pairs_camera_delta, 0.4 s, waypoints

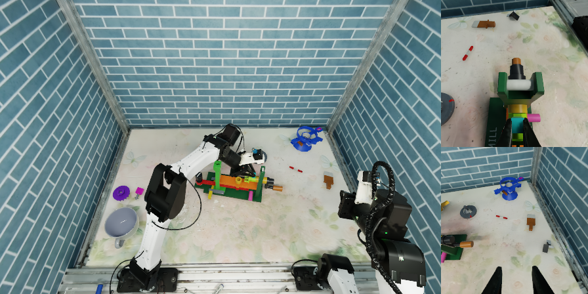R 396 147 675, 15 -31 94, 98 15 -11, 32. L 129 107 877, 75 53 40, -18 74 -64, 13. Camera 903, 1 -64 -77

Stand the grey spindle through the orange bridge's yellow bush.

R: position x=+0 y=+0 z=+0 grip=+1 | L: position x=-6 y=-5 z=-5 grip=+14
